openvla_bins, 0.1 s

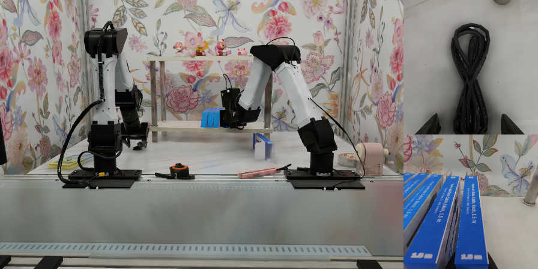R 131 -65 1560, 13 -2 99, 99 -3 -13, 22. L -246 39 1487, 5 71 70, 100 1 -8, 58. Camera 333, -1 -98 -19

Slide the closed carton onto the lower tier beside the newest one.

128 129 128 128 128 126 73 128 128 128 128 128 128 73
